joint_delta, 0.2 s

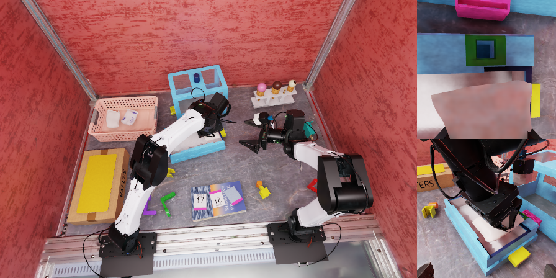R joints 0 90 41 19 -66 -27, 347 -153 167, 36 91 -22, 93 -37 1, 88. L joints -40 135 122 -57 -13 -53, 429 -16 81, 39 -4 -92, 22 -97 13, 52. Camera -119 4 887, 53 -1 -85, -6 -100 -2

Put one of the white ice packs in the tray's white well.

R500500500500500500501 L507490456547516506494
